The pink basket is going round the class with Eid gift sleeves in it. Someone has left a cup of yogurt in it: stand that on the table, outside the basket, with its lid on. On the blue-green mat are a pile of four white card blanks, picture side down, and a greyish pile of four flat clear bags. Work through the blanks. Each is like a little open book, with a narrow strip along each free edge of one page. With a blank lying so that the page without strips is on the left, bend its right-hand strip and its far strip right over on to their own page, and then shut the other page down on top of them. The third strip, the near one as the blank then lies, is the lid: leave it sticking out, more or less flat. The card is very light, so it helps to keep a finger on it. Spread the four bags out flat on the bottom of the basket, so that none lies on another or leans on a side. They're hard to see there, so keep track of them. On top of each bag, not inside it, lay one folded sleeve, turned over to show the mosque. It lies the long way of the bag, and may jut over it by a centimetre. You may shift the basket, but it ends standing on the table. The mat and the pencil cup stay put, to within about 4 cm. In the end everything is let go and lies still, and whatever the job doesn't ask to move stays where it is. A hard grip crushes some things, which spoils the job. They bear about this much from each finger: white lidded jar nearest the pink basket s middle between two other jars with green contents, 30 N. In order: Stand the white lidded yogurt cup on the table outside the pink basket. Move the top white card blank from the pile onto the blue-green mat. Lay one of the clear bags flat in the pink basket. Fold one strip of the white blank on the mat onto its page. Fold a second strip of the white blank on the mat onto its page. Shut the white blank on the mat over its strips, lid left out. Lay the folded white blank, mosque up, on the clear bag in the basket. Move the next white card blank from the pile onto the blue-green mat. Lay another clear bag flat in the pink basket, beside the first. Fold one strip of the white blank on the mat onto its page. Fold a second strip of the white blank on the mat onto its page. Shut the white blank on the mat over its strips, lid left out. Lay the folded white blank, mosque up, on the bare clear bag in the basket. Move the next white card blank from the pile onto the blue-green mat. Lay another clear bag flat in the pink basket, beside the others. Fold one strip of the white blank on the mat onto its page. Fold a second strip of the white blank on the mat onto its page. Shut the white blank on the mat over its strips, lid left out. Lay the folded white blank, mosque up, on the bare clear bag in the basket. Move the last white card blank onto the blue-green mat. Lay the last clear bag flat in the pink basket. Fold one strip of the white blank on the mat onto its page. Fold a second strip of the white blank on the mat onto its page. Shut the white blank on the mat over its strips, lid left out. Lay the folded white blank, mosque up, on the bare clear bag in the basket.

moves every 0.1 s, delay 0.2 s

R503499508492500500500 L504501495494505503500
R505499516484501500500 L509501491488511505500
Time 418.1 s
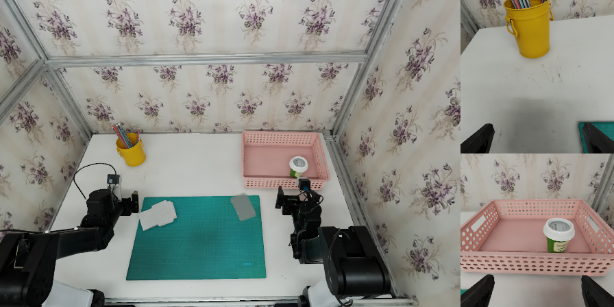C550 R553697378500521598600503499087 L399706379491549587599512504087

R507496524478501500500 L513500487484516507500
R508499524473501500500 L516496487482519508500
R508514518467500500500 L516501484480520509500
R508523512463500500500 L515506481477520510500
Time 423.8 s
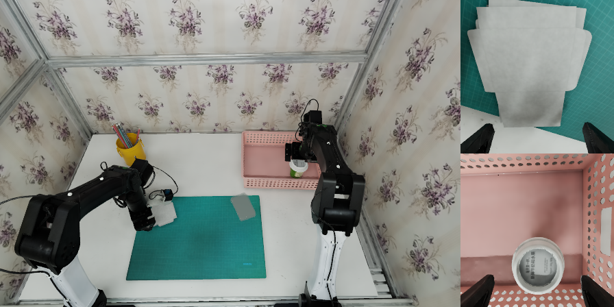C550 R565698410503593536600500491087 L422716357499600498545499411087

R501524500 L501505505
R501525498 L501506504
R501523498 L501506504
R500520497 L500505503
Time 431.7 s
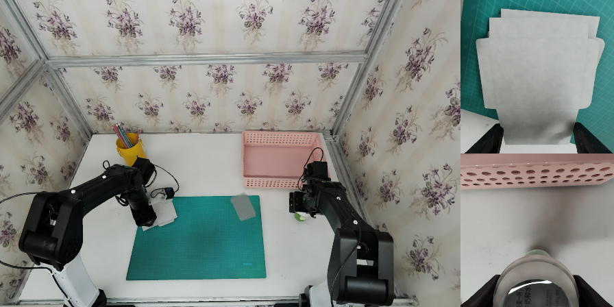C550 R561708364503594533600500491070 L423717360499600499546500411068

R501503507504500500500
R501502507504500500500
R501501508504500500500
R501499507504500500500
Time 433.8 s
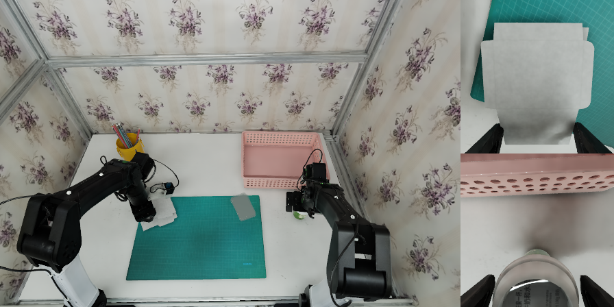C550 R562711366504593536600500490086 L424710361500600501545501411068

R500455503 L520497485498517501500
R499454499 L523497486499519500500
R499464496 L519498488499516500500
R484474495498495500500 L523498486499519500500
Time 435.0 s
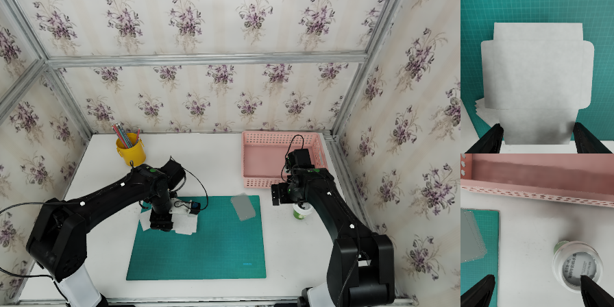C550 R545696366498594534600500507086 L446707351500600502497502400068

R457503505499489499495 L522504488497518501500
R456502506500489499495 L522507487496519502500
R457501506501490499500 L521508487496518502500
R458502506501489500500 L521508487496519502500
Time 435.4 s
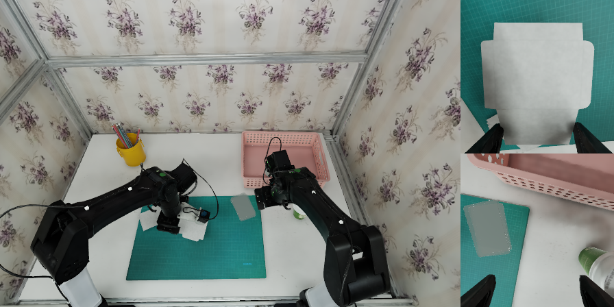C550 R532698365493595531598500520083 L455705348501600503479504402068

R463503507501490500500 L519507488496517502500
R468503508501491500500 L517507489496516502500
R471502507501492500500 L514508490496514502500
R478504508501495500500 L512508490496513502500
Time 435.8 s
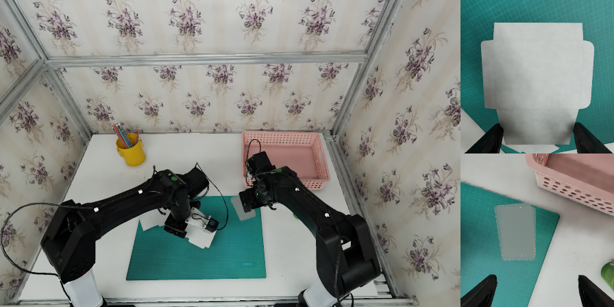C550 R520700365490595530595500531082 L462705345501600503462503408068

R484505509501497500500 L511508490496511503500
R489507509 L510508491496510502500
R490506509 L508509492496509502500
R490505508 L506509492496508502500
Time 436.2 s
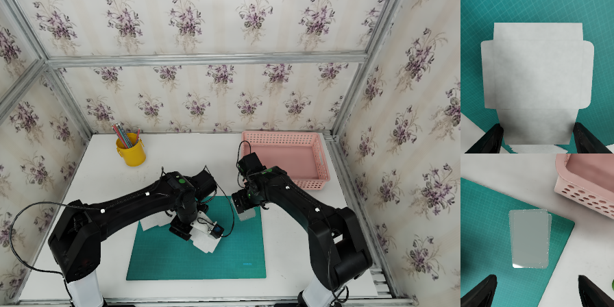C550 R514702365489595529593500536082 L467705343501600503451503413068

R490506507 L506509493496508503500
R491506507 L507508493496508502500
R492507506 L506508493496507502500
R494505504 L502509494496504502500
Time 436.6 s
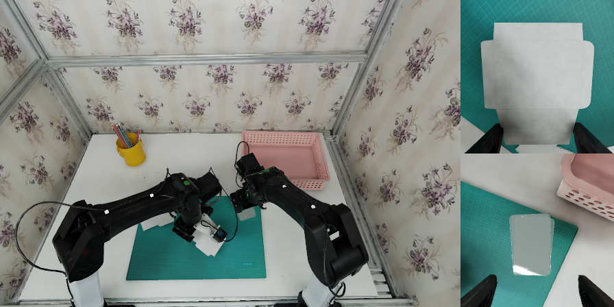C550 R513704367489595529593500536082 L470705342501600503445503417068

R495503503 L500509495496503503500
R496502502 L498509495496502503500
R496502501 L498509496496502502500
R496503501 L498509496496502502500
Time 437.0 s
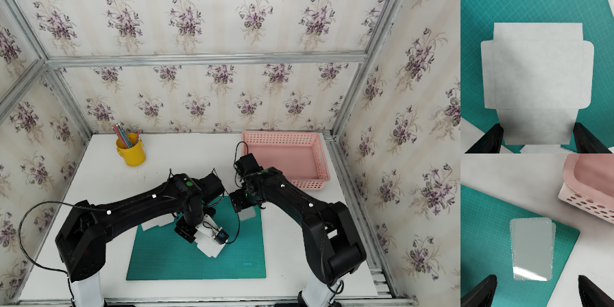C550 R512705368488595530593500536082 L472705341501600503442503419068

R496502501 L498509496497501502500
R498501502 L498509496497501502500
R499498503 L498506496497501501500
R499496503 L499504497
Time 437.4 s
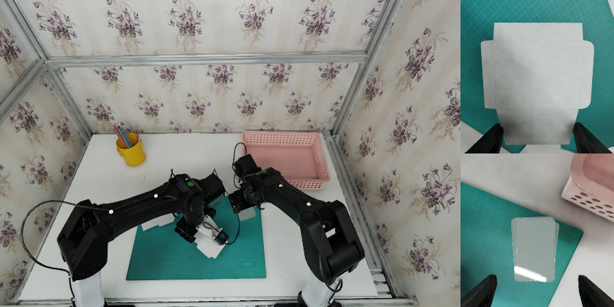C550 R512706367489595529593500537082 L471706341500600502441502419068

R499497503 L499502497
L499502498
L499501499
L499501499
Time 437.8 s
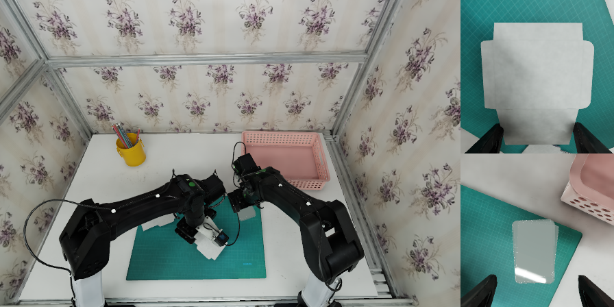C550 R511705368489595530593500537082 L471707341500600500440500420068

hold
L498501500
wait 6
R499506502500499500500 L499508502
R497511504 L497516505
R495516506500497500500 L497522508
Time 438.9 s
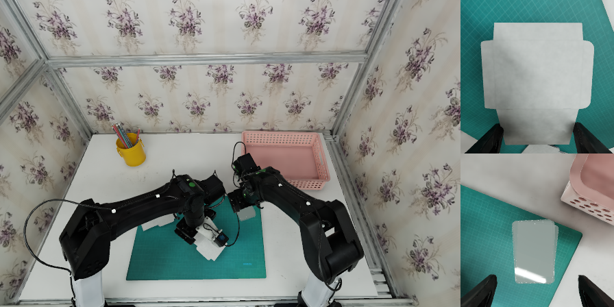C550 R511706368489595530593500537082 L471707340499600499440499420068

R494518506500497500500 L498524513
R495513505501497500500 L501516513503499498500
R495510503501497501500 L503513513503499497500
R496508502501497501500 L503511512503500497500
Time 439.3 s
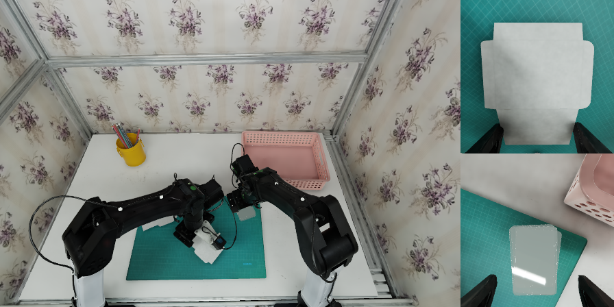C550 R510710370489595529593499537082 L469714340497600497440496420068

R496510501500497500500 L502512512503500498500
R497511499499497500500 L500512511
R497511498499497500500 L501510510
R497510498499497500500 L501508510502499498500
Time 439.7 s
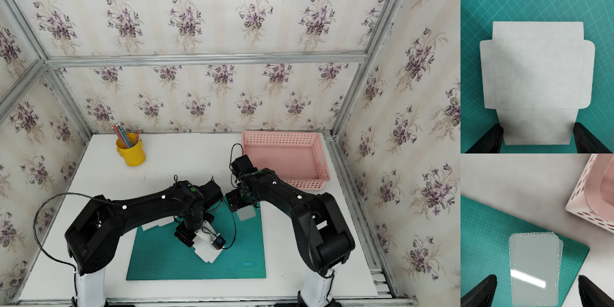C550 R509711372489595530593499537082 L469718342498600498440497420068

R497509498500497500500 L501507510502499498500
R498510498499497500500 L500507509
R498510497499497500500 L500507508
R499509496499497500500 L501504507
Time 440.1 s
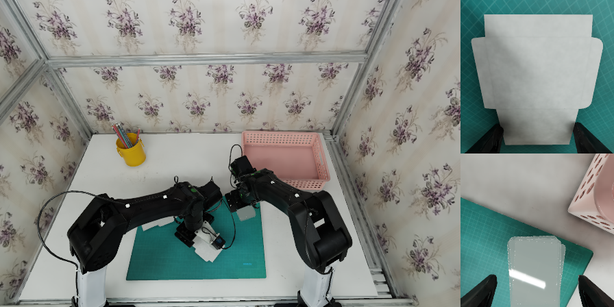C550 R509713373488595530593499538082 L468720343498600498440497420068

R500508496 L502502507
R500507495 L502501506
R501507494 L502501506
R501507494 L502501506
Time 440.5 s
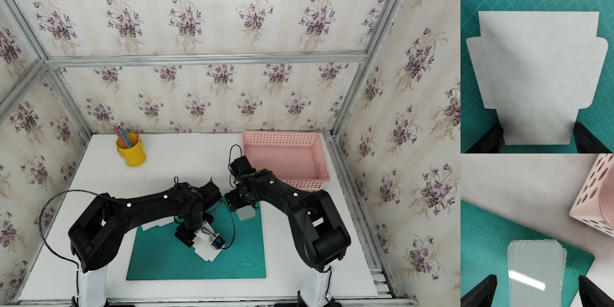C550 R508714374488594531592499538082 L468721343498600498440497420068

R501507494 L501500506
R501506494 L501500505
R500504497 L501499503
R499502498 L501499503
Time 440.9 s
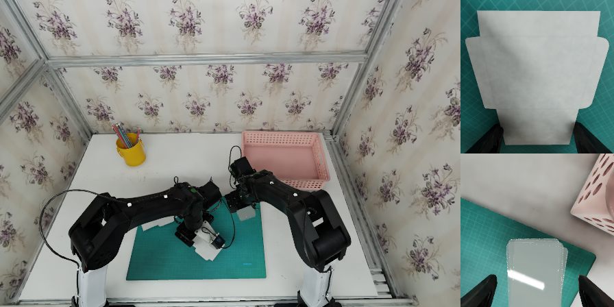C550 R509715373488595530592499539082 L468722344499600498440498420068

L501499503
L501499503
L501499503
L501499503
